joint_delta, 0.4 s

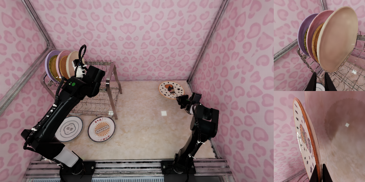R joints -22 109 57 15 -36 70, 473 -389 84, 81 31 -50, -50 -10 -86, 6. L joints -33 92 113 -72 -76 -31, 351 274 438, 65 74 -20, 66 -67 -34, 16. Camera -122 -60 890, 64 0 -77, -1 -100 -1

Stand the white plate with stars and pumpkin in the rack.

R529405421592412538494 L400435469459514362514
